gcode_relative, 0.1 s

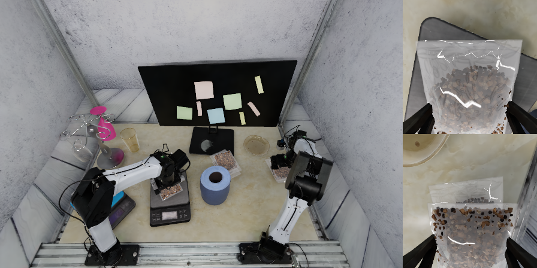R 378 -470 44, 16 2 -99, 8 -100 -1, 86. L 272 105 67, 17 11 -98, 49 -87 -1, 87. Camera -132 -55 882, 66 0 -75, -1 -100 -1

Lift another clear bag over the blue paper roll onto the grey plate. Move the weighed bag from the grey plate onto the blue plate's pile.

T1 G91 G1 X0.2 Y-0.3 Z0.3 A-0.1 B-0.1 C0.0 S45.0
T2 G91 G1 X-0.3 Y1.0 Z-0.1 A0.0 B0.0 C0.0 S45.1
